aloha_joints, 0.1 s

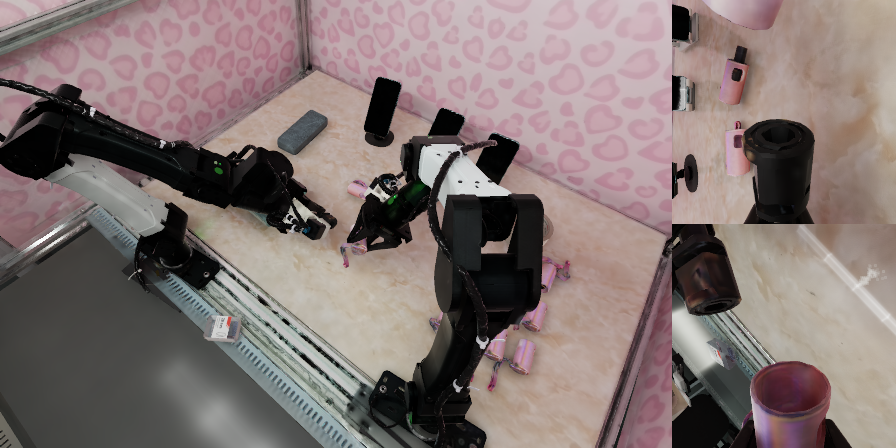R joints 34 103 79 -75 -39 0, 189 -54 122, -45 46 -76, 34 -70 -63, 31. L joints -53 65 28 -4 -11 59, 221 68 95, 59 -47 -65, -71 7 -70, 13. Camera -169 -224 733, 49 31 -81, 53 -84 0
[-0.920, 1.137, 0.486, -0.071, -0.188, 1.023, 0.15, 0.586, 1.795, 1.371, -1.309, -0.689, -0.006, 0.34]

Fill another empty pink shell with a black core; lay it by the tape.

[-0.923, 1.114, 0.479, 0.025, -0.194, 1.008, 0.00, 0.600, 1.793, 1.339, -1.238, -0.825, -0.178, 0.00]
